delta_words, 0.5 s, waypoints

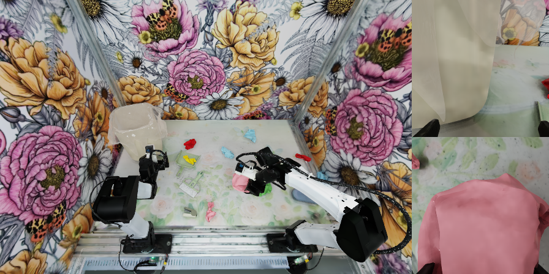R 195 761 350, -37 92 15, 41 2 91, 76. L -266 767 522, -6 27 96, 100 -2 7, 94. Camera 880, 0 77 64, 100 1 0

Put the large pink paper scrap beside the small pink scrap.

R left 55 down 35 near 70 tipaway 1 cw 2 tipleft 1 close 40 L right 0 tipaway 0 open 1
